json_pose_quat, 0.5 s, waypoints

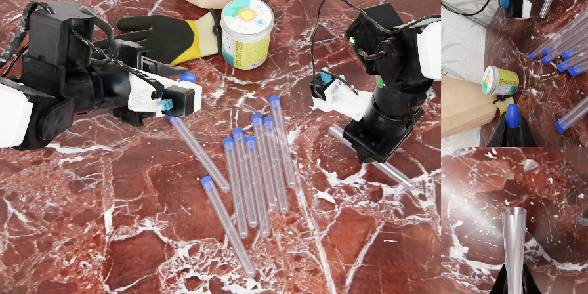R 274 -212 21, 2 0 -100, 73 -68 1, 14. L 337 67 120, 48 -74 -47, -63 8 -77, 14. Camera -121 11 708, 51 -1 -86, 0 -100 0
{"right": {"position": [0.274, -0.212, 0.021], "rotation": [0.002, 0.917, 0.399, 0.011], "gripper": 0.014}, "left": {"position": [0.337, 0.067, 0.120], "rotation": [0.019, -0.442, 0.734, -0.516], "gripper": 0.014}}

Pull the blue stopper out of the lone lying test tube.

{"right": {"position": [0.272, -0.216, 0.018], "rotation": [-0.001, 0.914, 0.406, 0.001], "gripper": 0.027}, "left": {"position": [0.314, 0.138, 0.104], "rotation": [-0.060, -0.612, 0.703, -0.356], "gripper": 0.000}}
